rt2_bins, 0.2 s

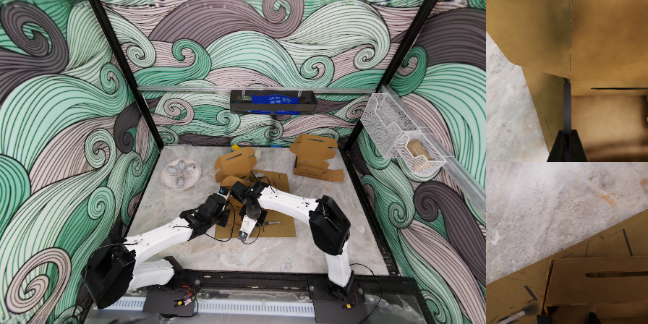R 228 15 66, 4 4 -100, 37 93 5, 35. L 263 140 87, 62 -23 -75, -35 -94 -1, 6. Camera -139 30 882, 65 4 -76, 5 -100 -1

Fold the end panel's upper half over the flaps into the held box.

0 128 128 128 128 129 128 184 128 128 128 128 128 128 254
